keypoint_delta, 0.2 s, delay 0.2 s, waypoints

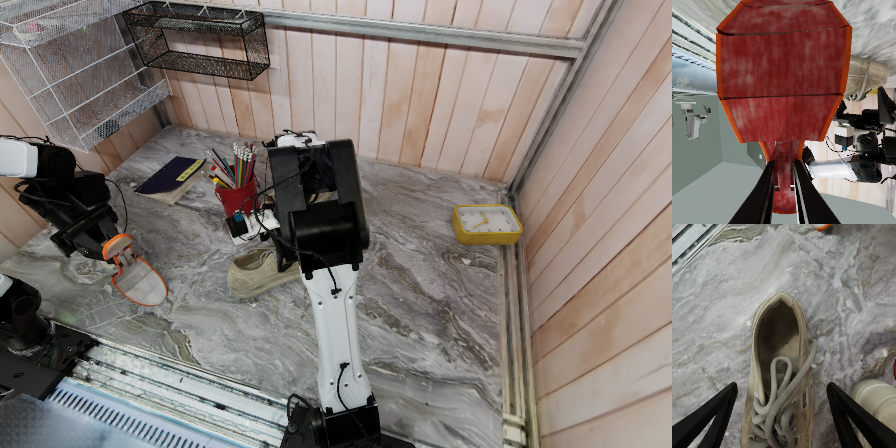R -133 565 448, -38 90 -21, -49 0 87, 93. L -383 481 370, 80 37 -47, 51 -1 86, 21. Camera 636, 0 73 68, 100 0 0

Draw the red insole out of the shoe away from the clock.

R490536494502499494499502502 L448539532467544486487542523
